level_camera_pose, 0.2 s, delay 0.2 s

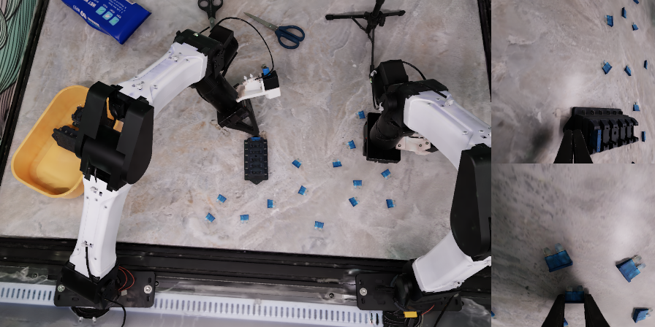R 254 830 293, 0 100 -2, -11 -2 -99, 17. L -6 813 342, 58 72 -38, 11 -53 -84, 0. Camera 845, -3 95 31, 100 3 0
R563708323500600498489498401017 L498703336558572462511447416000

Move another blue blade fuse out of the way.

R563707324499600499489499401048 L499703336
